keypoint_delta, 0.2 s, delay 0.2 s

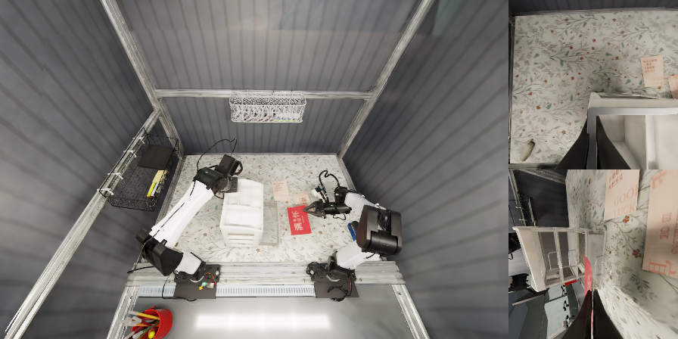R 259 783 364, -89 45 12, 45 89 4, 1. L -123 646 423, 0 87 49, 100 2 -3, 9. Camera 894, 0 78 63, 100 0 0

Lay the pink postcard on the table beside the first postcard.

R531539490497495477491487477 L500500500492500501509500500
